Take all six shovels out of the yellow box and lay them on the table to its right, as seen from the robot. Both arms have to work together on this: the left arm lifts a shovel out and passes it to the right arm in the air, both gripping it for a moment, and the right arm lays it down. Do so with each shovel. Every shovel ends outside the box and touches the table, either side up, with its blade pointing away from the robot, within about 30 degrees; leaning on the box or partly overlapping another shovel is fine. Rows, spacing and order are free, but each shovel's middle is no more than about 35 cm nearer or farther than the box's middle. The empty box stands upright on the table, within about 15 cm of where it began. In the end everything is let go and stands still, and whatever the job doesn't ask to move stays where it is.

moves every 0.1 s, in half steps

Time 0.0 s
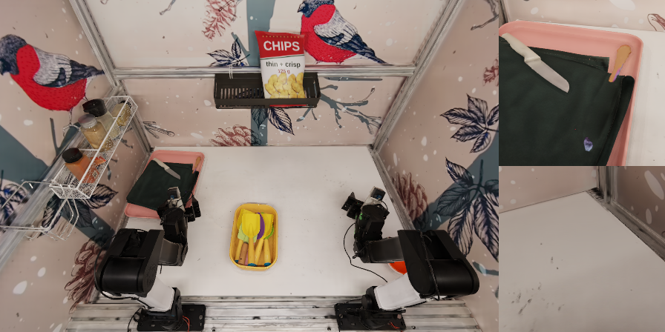C549 R607689375542522588588512454089 L432695376477525594597496524088

R489492493498494500460 L515490491492502499460
R477482486496488500460 L530480480484504499460
R456462471492478497476 L555456464472508498463
R437450459490468495500 L570444451458508499483
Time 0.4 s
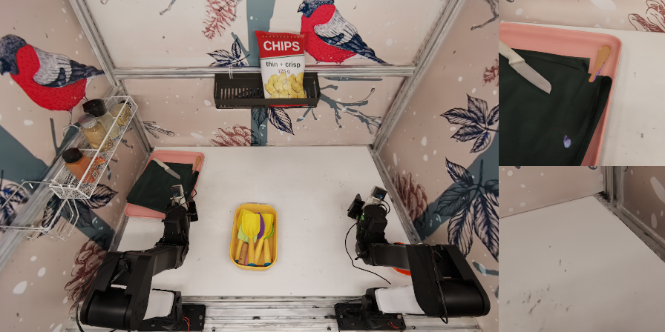C549 R604683372538521590590513459048 L439687374483528594598495519038

R416456447482460495500 L579454436440506499491
R406476439473456492500 L578478420426504502500
R399508432465458491500 L576512406413502505500
R397522430465460489500 L573522393411502509500
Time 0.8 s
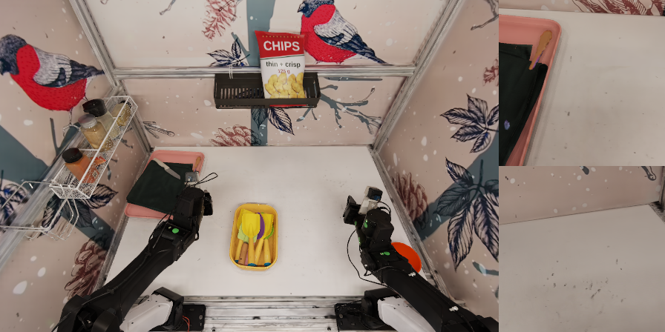C549 R589674364517523596598510480047 L458672367495550587599495509034

R399528428469464490500 L571530387417500512500
R405526426473468490500 L571534385423498512500
R413514429479474490500 L571536385429498513500
R419504432483478491500 L569526389435496511500
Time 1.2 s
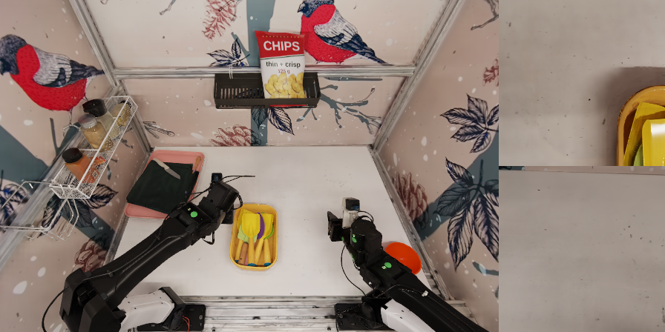C549 R569678352494535593600504505047 L476673352500577564600499502034

R423498432485480493500 L570512395441496509500
R427494434486482495500 L576506396441498507500
R434492441488486495500 L576504400443500506500
R438490445490488497500 L574504401443500506500
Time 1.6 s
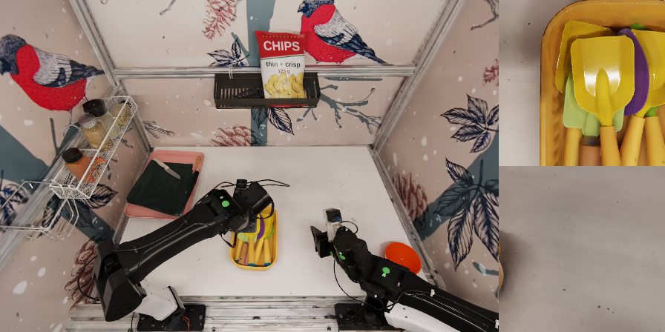C549 R553678341478542588597502524047 L493672339502591542600500497034

R457490461494494498500 L555504416453498506500
R472490474496500500500 L538504431461498507500
R493486489500506502500 L508504452473496508500
R500480500502508504500 L492502469483496509500
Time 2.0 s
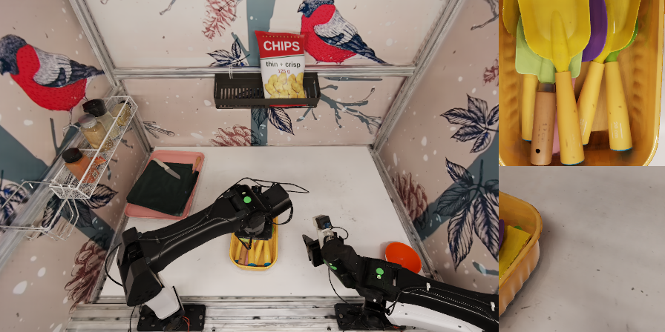C549 R547679336474547585596500529047 L502672331502596527600499496034

R506480504504508504500 L485500481489498507500
R504478504506508504500 L487500487493498508500
R504478504506506504500 L489500489496500506500
R502478504506506504500 L490498493498500506500
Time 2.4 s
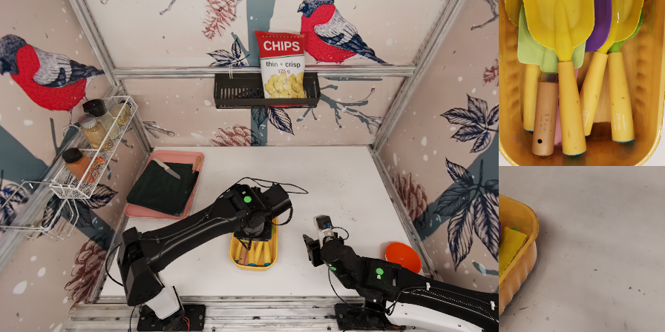C549 R548679336476546585596501527047 L501673330501597524600500497034

R502482504504504504500 L492498493
R500488504 L494498496
R500496502 L496500498
hold
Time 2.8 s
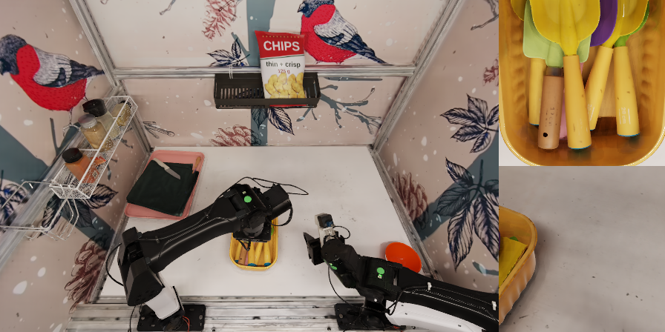C549 R548677336476545586597502526047 L500672329499597523600501497034

hold
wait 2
L499526510496496500500
L501550518490494501500
L498598532478488502500
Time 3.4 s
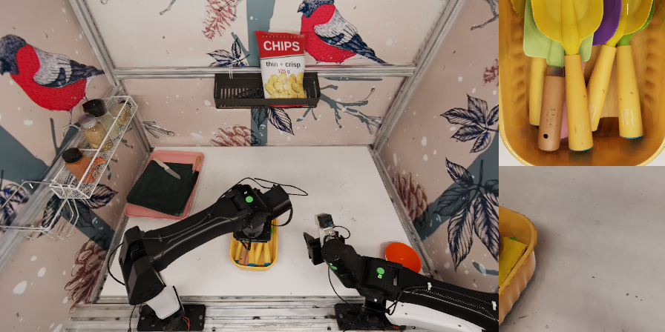C549 R548677336476545586597502526047 L500676330498598521600503499034

L499636544468486502500
L503652540472488498500
L512648531481496492500
L519618518493502489500
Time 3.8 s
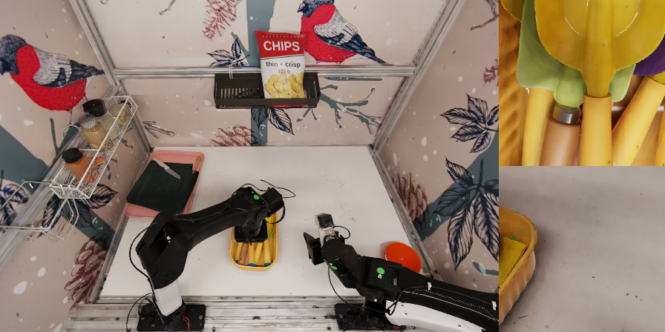C549 R548677336476545586597502526047 L498699335491599506599508507034

L521594516499504488500
L521566516503504488500
L515548513503502490500
L509530511503502492500
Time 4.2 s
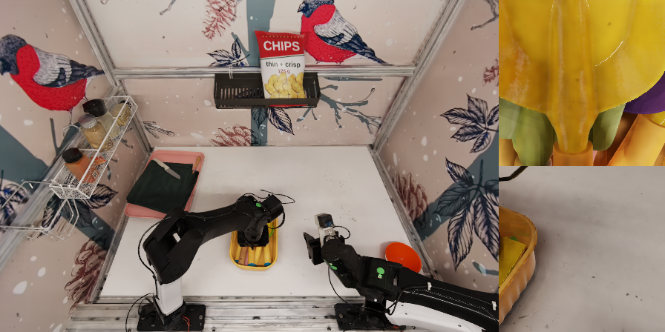C549 R548677336476545586597502526047 L500708337495600507600504506034

L502522504
L498516500
L494514500
L494514498
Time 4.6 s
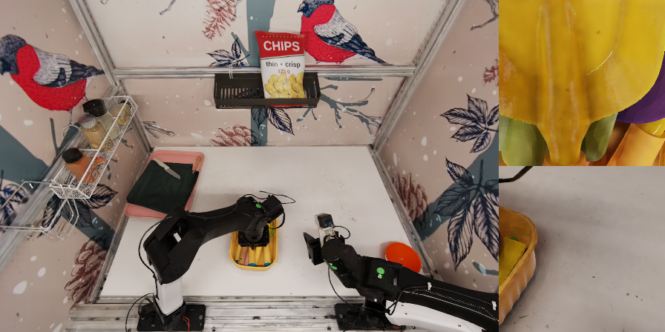C549 R548677336476545586597502526047 L501709337497600508600503506034

L492514497
L494512498
L492508497
L492506497
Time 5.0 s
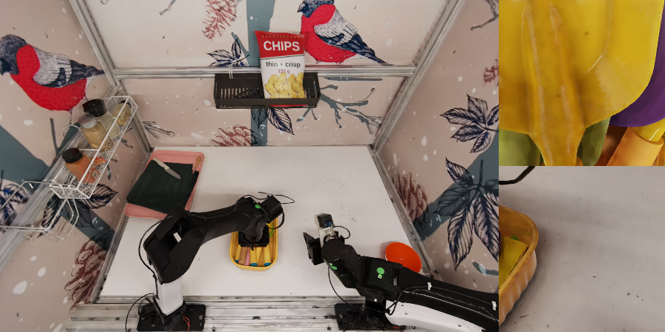C549 R548677336476545586597502526047 L502710338499600507600501505034

L490504497
L490504497
L490502497
L490502497
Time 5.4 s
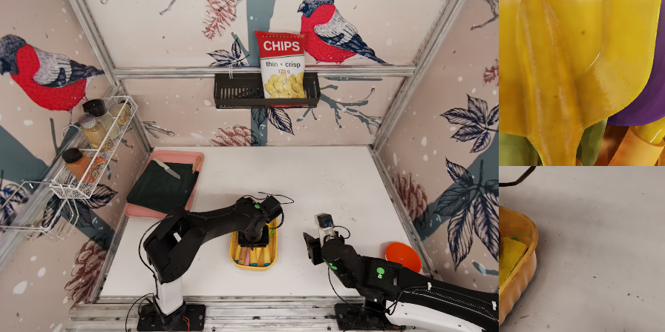C549 R548677336476545586597502526047 L501710338499600507600501505033

L492500497
L494500498
L494500498
L494500498
L494500498
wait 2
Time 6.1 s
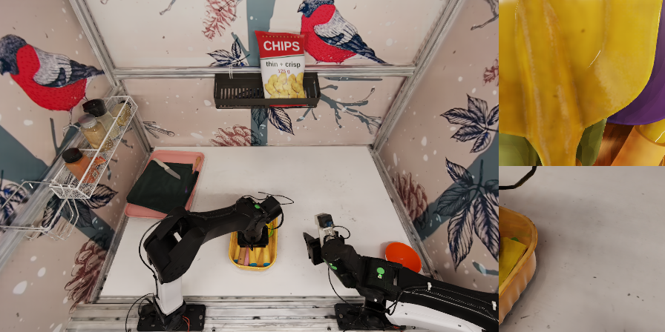C549 R548677336476545586597502526047 L501711337497600506600502505033

hold
hold
R492500493 L500500500500500500467
R483498489 L500500500500500500467
R466496479 L508498503500500496480
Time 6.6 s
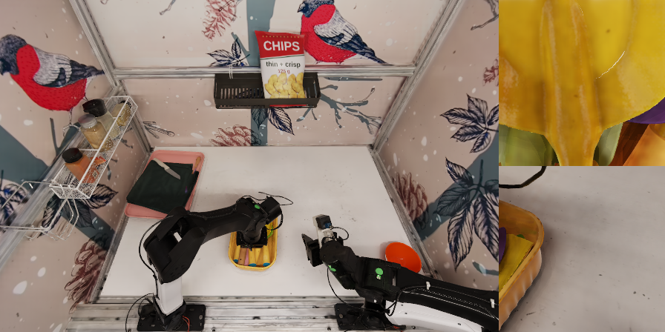C549 R545678335474546585596502528047 L499711337495600506600505505020

R454490474502506500500 L510498503500500494481
R442484467502510502500 L512472505500498494481
R441482465504514502500 L511446507500496494490
R441482463504516502500 L515408511500492496490
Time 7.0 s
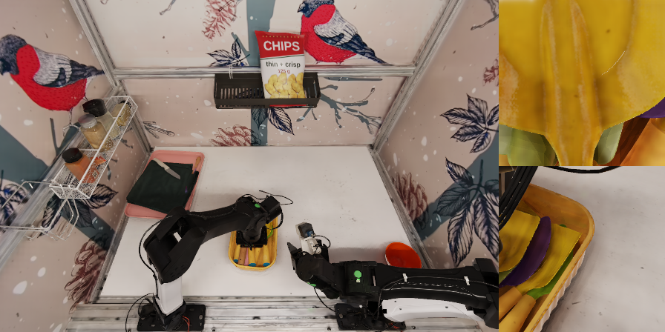C549 R532678328473548584595500530047 L499708337494600505600506505020

R445482464506518502500 L521378516502488494490
R454482468506518502500 L546384532505474492490
R464486473506518502500 L561408541502460494490
R481488484506516500500 L561440539498456498490
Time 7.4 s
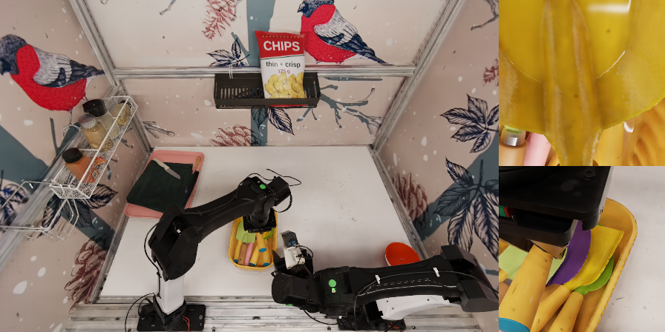C549 R521676322475547585596502527047 L507692344497600507598501517020

R489488489506514498500 L556466532496458502490
R502492498506510496500 L529478512496470502490
R510492501506508494500 L514480501498482500490
R516494503506506494500 L504482494500490498490
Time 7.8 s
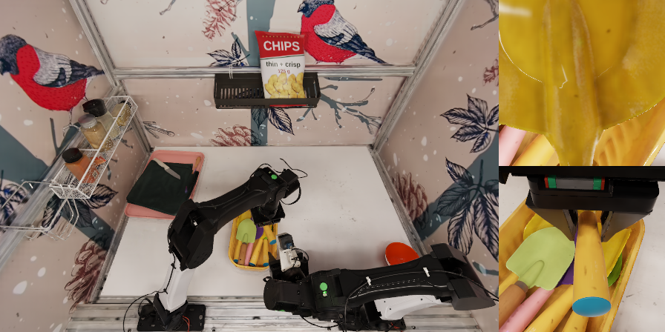C549 R519676320477547585597504524047 L511691347493600504595505531020

R514494503507504492500 L506482496
R512492503508504495500 L512482501504498494490
R510492503508504495500 L514482503504498494490
R508494503506502494500 L514482503504500494490
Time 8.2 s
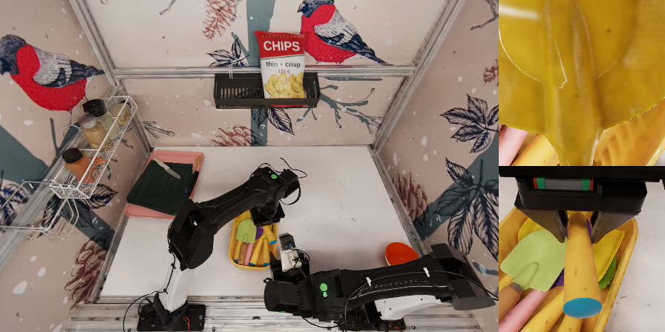C549 R520675320479546586597502523047 L511690347493600504594505533020

R506496502504502496500 L512486503504500494490
R504498502 L506494498
L504496500
L502496500
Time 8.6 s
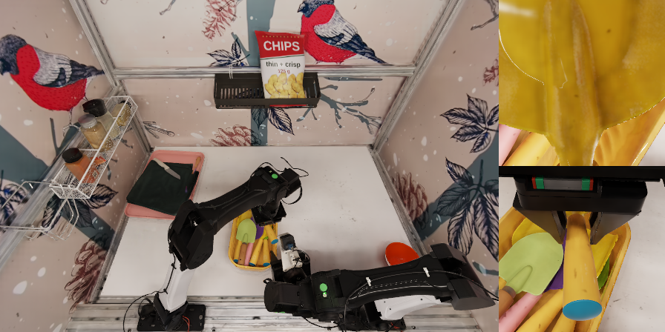C549 R521675321480545587598501522047 L512689347494600504594504533020

hold
hold
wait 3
R495510516500496500500
R489520533500492500500
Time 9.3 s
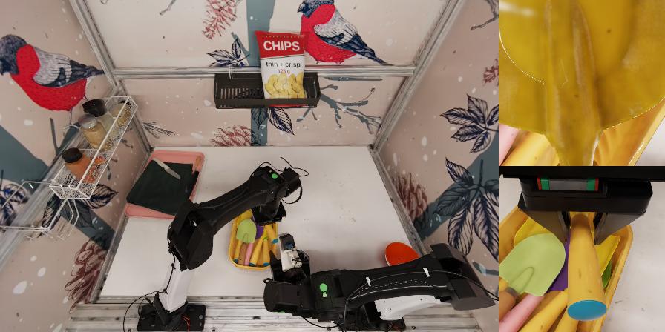C549 R520675322480544587597501522047 L512689347495600505594503533020

R484536555498488500500
R481546569496486500500
R471538562498486504500
R462530549498484506500
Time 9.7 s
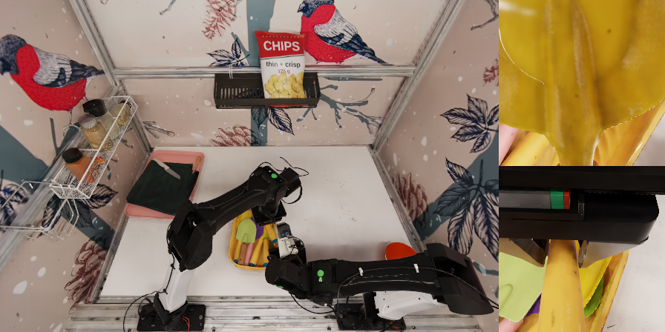C549 R520681332480545587597499523047 L512689347495600505594503533020

R463524531498486504500
R472520522498488504500
R481514511498490504500
R490512505498492504500
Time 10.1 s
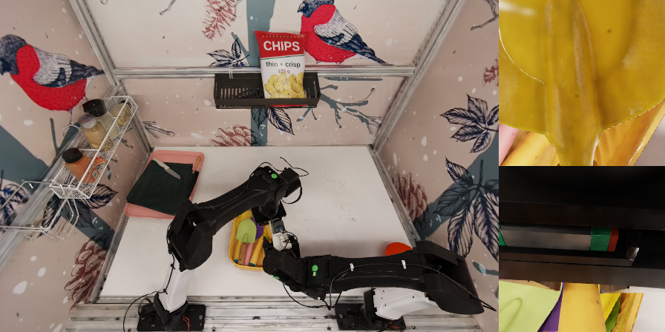C549 R516682336477544587597500526047 L512689347495600505594503533020

R496514502498494502500
R500516502
R502516502
R502516502
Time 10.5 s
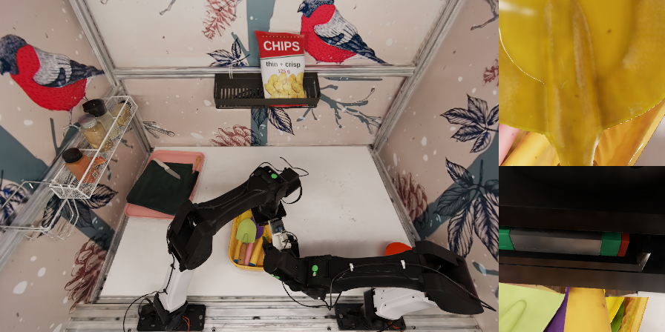C549 R516683336475544586596501527047 L512689347495600505594503533020

R502514500
R498506500
hold
hold
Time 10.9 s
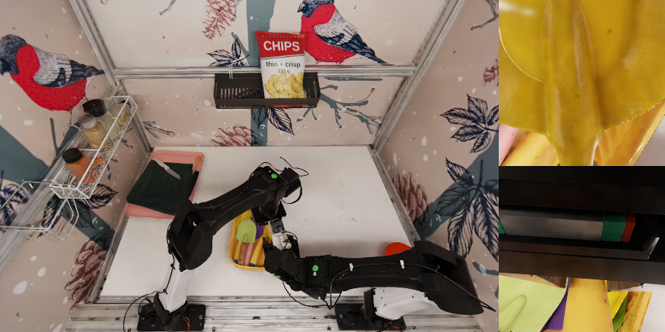C549 R515684336474545586596501528047 L512689347495600505594503533020

hold
hold
hold
R502500500500500500460
R502500500500500500460
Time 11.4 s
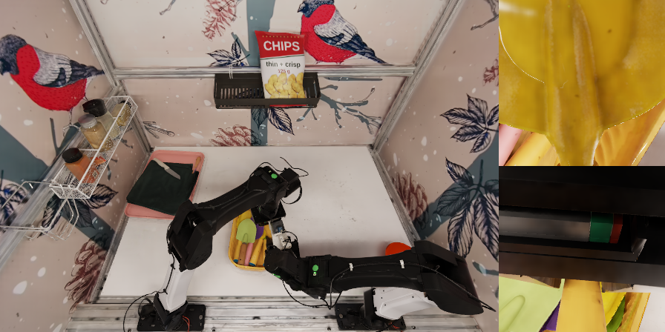C549 R516684336475545586596501528026 L512689347494600505594504533020

R500500500500500500474
R500500498500500500476 L504500500
R500500500500500500476 L504500500
R500500500500500500476 L504500500
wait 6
L502500500500500500516
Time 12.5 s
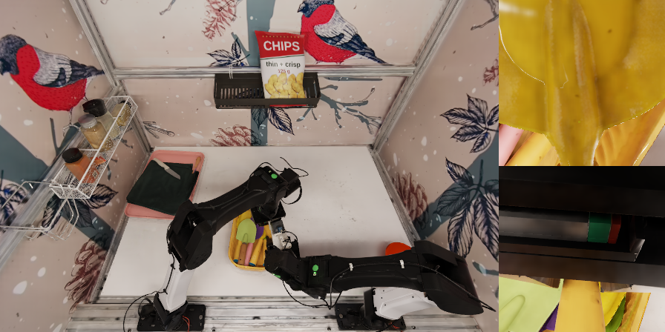C549 R516684336475545586596501528025 L512689347494600505594504533021

L502500502500500500516
L502500502500500500514
hold
L496500502
L496500502
L494476506504500504500
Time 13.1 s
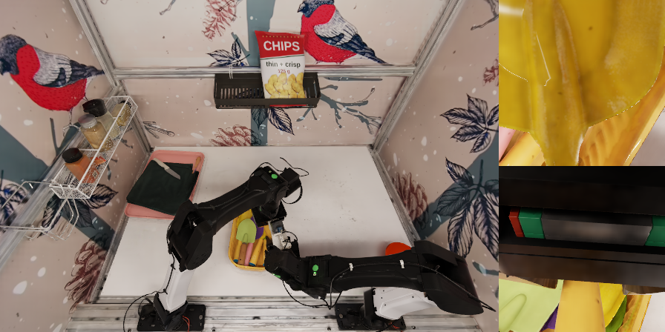C549 R515684336474545585596501529025 L513688347496600505594502533034

L493450510506500504500
R524500498 L481432511508500507500
R546502496 L467432509507500509500
R574502508 L443466490503506514500
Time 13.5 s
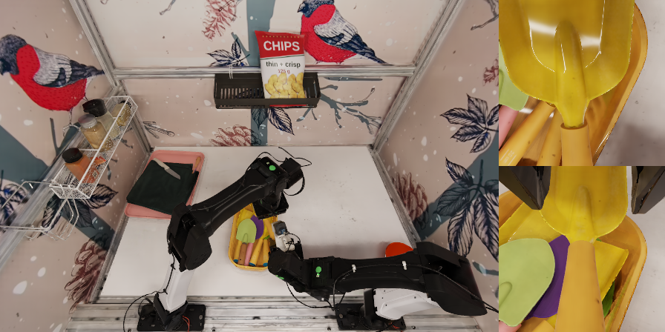C549 R520687336476546585596498528025 L513678349499599510594498533035

R586494523502504506490 L430488476503514514500
R569496566502508506490 L422504448507532511500
R540502599504508506490 L425510432516546505500
R514506627504506506490 L436512425522558502500
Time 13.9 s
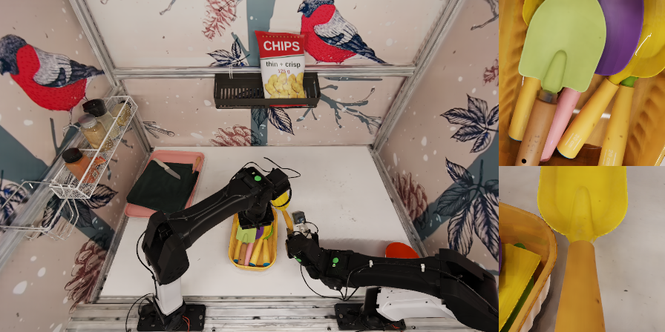C549 R535690348485547587598498518025 L500679338494599511598503520035

R501510637506504506490 L450514424524566498500
R491502642507500511490 L468514445522558498500
R480482651513500515490 L475516464520548500500
R476480655517498517490 L491510491516530499500
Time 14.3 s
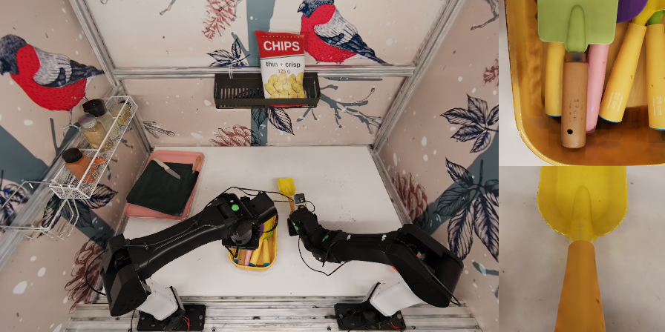C549 R541698369495551586599495509025 L492680325500598519600501493035

R478494651517498517490 L498510504510518501500
R480520627515494513490 L503506512508510501500
R482538607515492513490 L501506510506506502500
R476534572515490513490 L499508508506504504500
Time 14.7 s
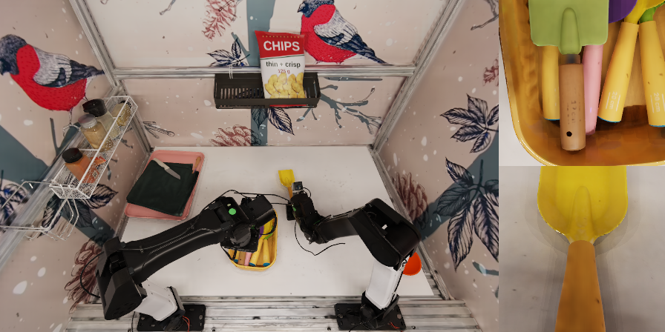C549 R543709387497551586600497506025 L493680326502598522599500489035

R472524552517490513490 L497508508504504504500
R471508534515490511490 L498508506
R474512520509490509490 L498506504
R481506513506492504490 L500504502
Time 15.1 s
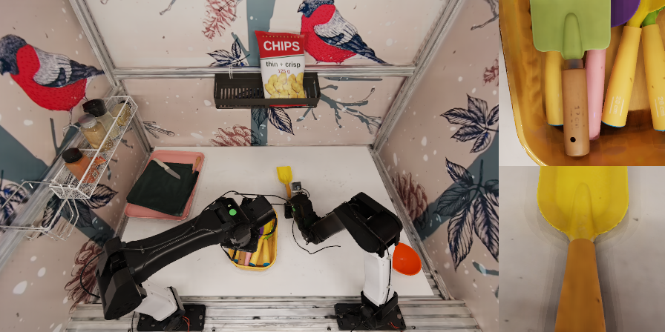C549 R542712391494545589600500507025 L492681326501597523599502487035

R483504509502492504490
R485502507500494502490
R488502505500494502490
R488502505500494502490
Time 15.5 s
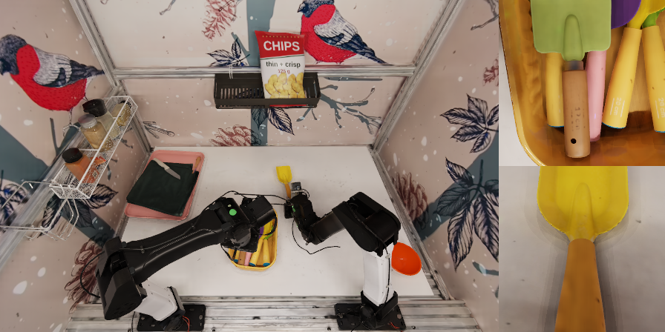C549 R542712392493544589600500508025 L492681326501597523599502487035

R488502505500494502490
R488502505
R492502501
R496502500
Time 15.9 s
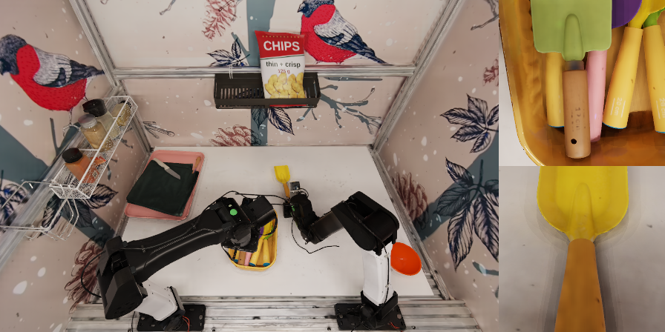C549 R540712392491544589600501510025 L493681326501597523599502487035

hold
hold
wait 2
R500502500498500500522 L500514506496498500500
R500502500498500500522 L499530512490498501500
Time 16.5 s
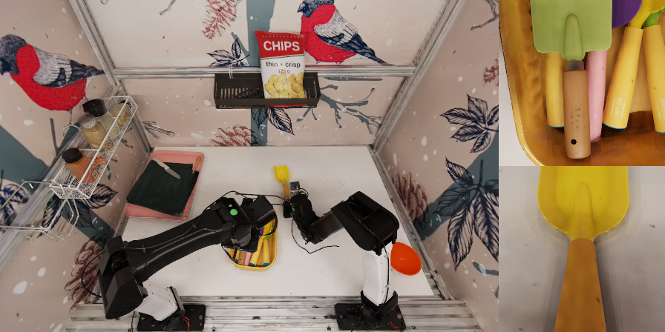C549 R540712392490544589599502510026 L493681326501597523599502487035

R500502500498500500519 L502560522480496502500
L504582530470494504500
R502480500 L508598527472496500500
R502466496 L513602519478498496500
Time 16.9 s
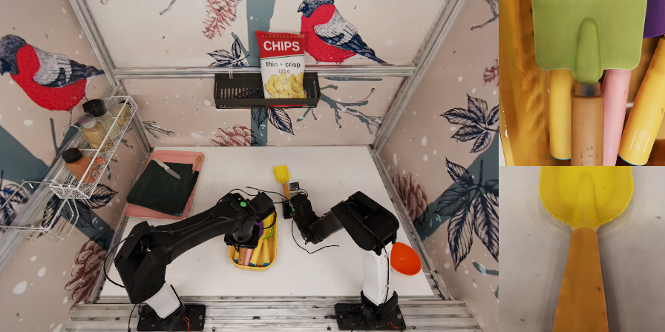C549 R540714392489546588599501511045 L492696331494599510599507492035

R503436490 L515590509489502493500
R503408486 L517574509497502490500
R502390478506502502500 L517556511501502488500
R504394472 L515546513501502490500
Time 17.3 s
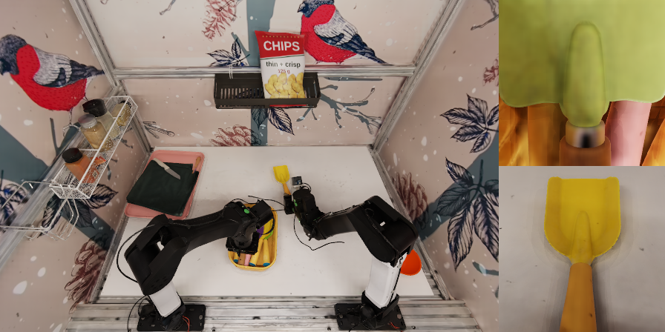C549 R540703391489545589599502511045 L492707331494600506599506491035

R501428464 L515534513501502492500
R499454460 L511526509500500494500
R500478470 L508514505500500494500
R504488478 L502512500
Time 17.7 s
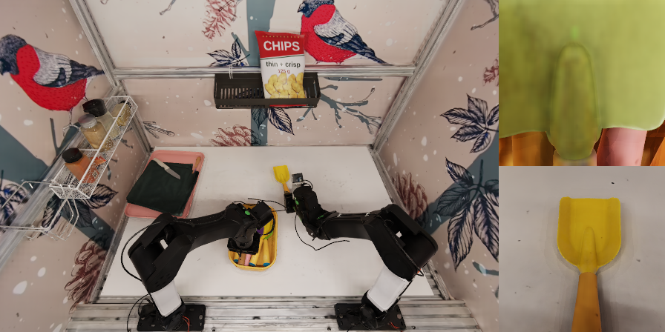C549 R539694387489545589599501512045 L493711333496600507599505491035

R505490486 L502512500
R505486488 L502512500
R503484490 L502512500
R501482492504502504500 L502512500
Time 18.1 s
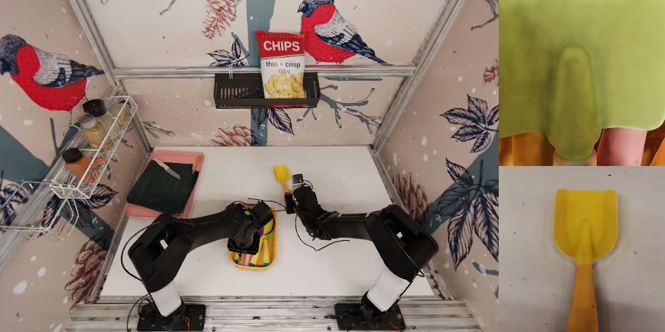C549 R540695386490546588599500511045 L493711333496600507599505491035

R501484492 L502512500
R500490494 L502512500
R502498496 L502512500
L502512500
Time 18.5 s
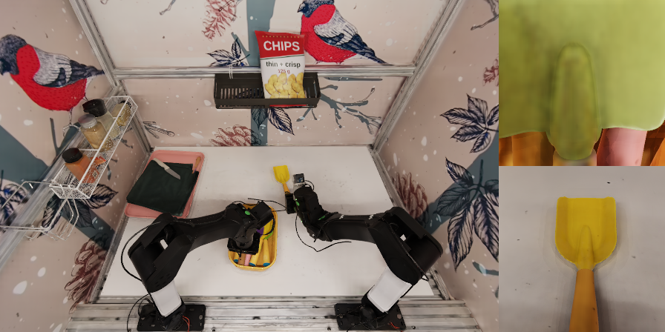C549 R540693386490545589599501511045 L493711333496600507599505491035

L502512500
L502512500
L502512500
L502512500
R493490483 L502512500498500496465
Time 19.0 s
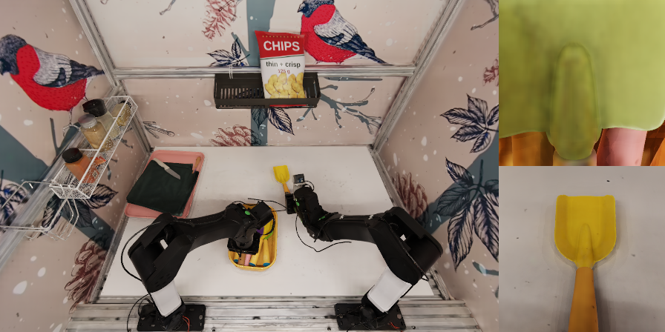C549 R540693385490545589599501511045 L493711333496600508599505491029

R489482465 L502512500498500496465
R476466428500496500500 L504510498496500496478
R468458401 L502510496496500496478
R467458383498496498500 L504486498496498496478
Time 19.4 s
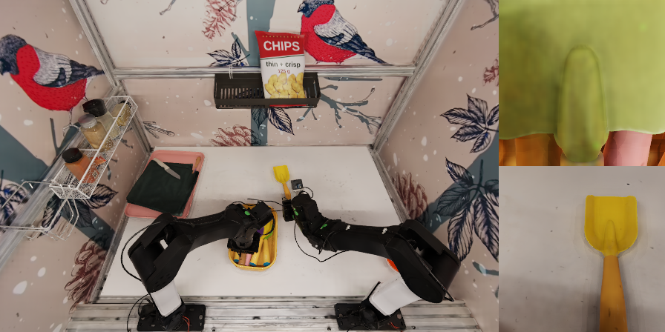C549 R534686373485543589599503516045 L493711333496600509599505491023

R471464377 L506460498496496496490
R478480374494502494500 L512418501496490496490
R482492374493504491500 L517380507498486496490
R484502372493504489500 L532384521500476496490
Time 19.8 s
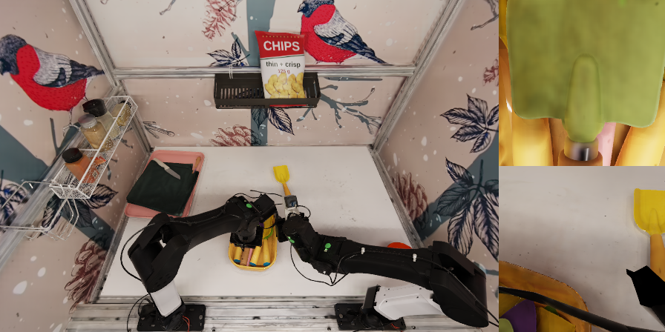C549 R525679351477542588597505523045 L497701336499600509600502494005

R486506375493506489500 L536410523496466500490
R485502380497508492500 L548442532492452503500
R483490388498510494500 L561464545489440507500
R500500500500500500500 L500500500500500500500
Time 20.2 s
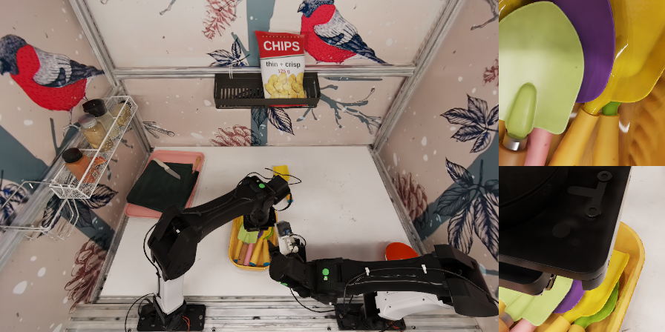C549 R518678330473545585596504528045 L507692345500600509599499513000

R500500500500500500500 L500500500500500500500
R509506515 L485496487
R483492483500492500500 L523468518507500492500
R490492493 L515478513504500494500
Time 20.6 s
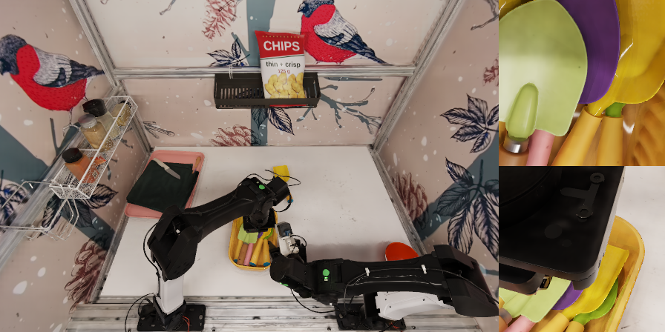C549 R519680331474546585596503528045 L506693343499600508599500512000

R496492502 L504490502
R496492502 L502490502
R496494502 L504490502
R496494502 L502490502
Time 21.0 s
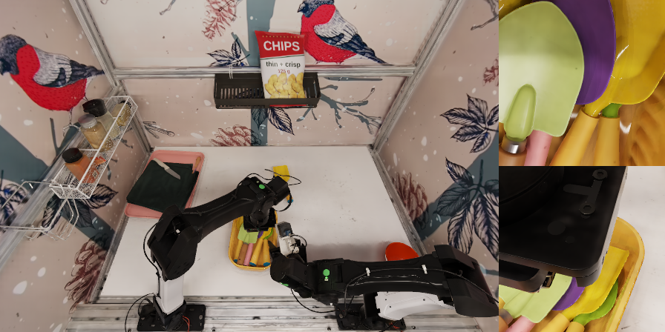C549 R519679331474546585596504528045 L506693344500600509599499512000

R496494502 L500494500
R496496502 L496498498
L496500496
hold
